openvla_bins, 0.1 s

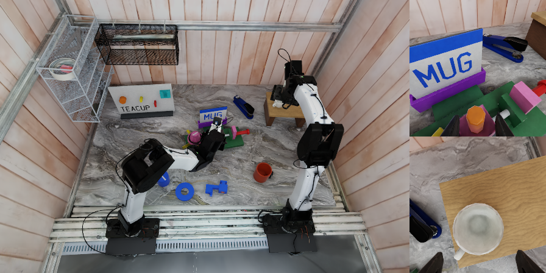R 357 -172 1033, 12 6 99, 96 25 -13, 76. L 59 -25 1018, 29 -55 78, 95 28 -16, 36. Camera 950, 2 -54 -84

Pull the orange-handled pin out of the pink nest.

128 128 128 128 128 128 208 128 128 128 128 129 128 94
